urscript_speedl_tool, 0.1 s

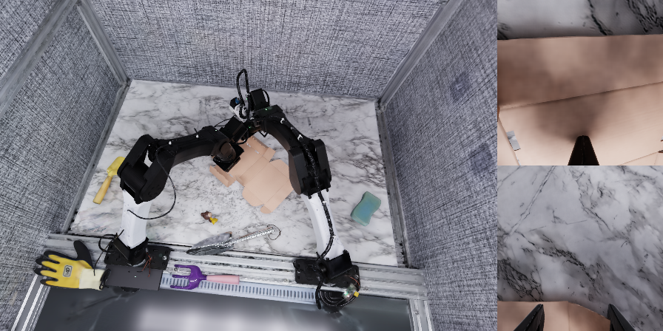R -18 876 612, -46 83 32, 70 12 70, 52. L -41 900 481, 21 96 20, 68 -29 68, 0. Camera 915, 1 89 46, 100 -2 0

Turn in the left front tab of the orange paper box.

speedl(in_tool([0.000, 0.029, -0.007, -0.17, -0.09, -0.11]), a=5) # right
rq_move(129) # right
speedl(in_tool([0.000, 0.000, 0.000, 0.00, 0.00, 0.00]), a=5) # left
rq_move(255) # left
